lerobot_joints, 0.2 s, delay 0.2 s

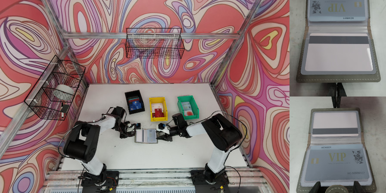R joints 28 105 36 16 -49 -44, 247 -31 16, 2 86 -51, 100 -3 -2, 43. L joints -17 94 47 -33 33 71, 250 136 26, -1 -55 -84, -100 1 1, 0. Camera -130 61 878, 64 -1 -77, -1 -100 0
{"right_j1.pos": 27.6, "right_j2.pos": 105.5, "right_j3.pos": 36.1, "right_j4.pos": 15.6, "right_j5.pos": -49.3, "right_j6.pos": -43.7, "right_grip.pos": 47, "left_j1.pos": -17.4, "left_j2.pos": 94.4, "left_j3.pos": 46.9, "left_j4.pos": -32.6, "left_j5.pos": 32.5, "left_j6.pos": 71.4, "left_grip.pos": 0}

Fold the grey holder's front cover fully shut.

{"right_j1.pos": 27.8, "right_j2.pos": 105.5, "right_j3.pos": 36.2, "right_j4.pos": 14.2, "right_j5.pos": -48.3, "right_j6.pos": -43.6, "right_grip.pos": 48, "left_j1.pos": -14.3, "left_j2.pos": 94.7, "left_j3.pos": 44.5, "left_j4.pos": -27.7, "left_j5.pos": 47.3, "left_j6.pos": 72.7, "left_grip.pos": 0}
